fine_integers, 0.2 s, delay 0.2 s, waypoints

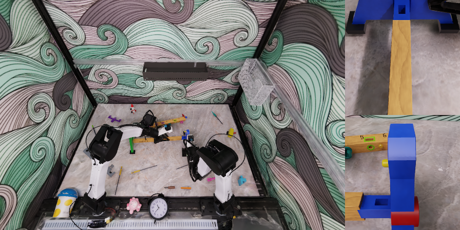R 357 -163 54, 95 6 -30, 7 -100 2, 14. L 389 -30 47, 4 -78 -63, -100 -6 1, 16. Camera -134 -53 896, 65 -1 -76, 0 -100 1
35709,-16288,5383,-25135,-1082,-18393,1391,38864,-3046,4710,17502,-16347,8291,1579

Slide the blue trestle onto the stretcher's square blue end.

35636,-15431,5244,-25249,-981,-18408,0,38988,-2928,4624,17399,-16464,8273,0
